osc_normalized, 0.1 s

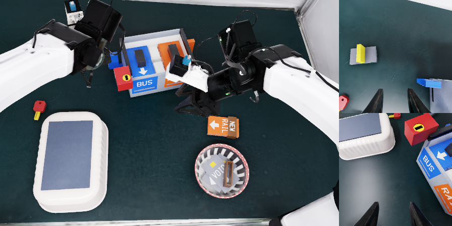R 309 -91 139, 5 69 -72, 98 -16 -9, 43. L 455 145 124, 61 23 -76, 32 -95 -4, 33. Camera 1 2 714, 43 -10 -90, -5 -99 9

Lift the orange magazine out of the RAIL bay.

[0.057, 0.001, 0.026, -0.009, 0.011, -0.133, 0.06, 0.010, 0.112, -0.067, 0.004, 0.000, 0.024, 0.23]
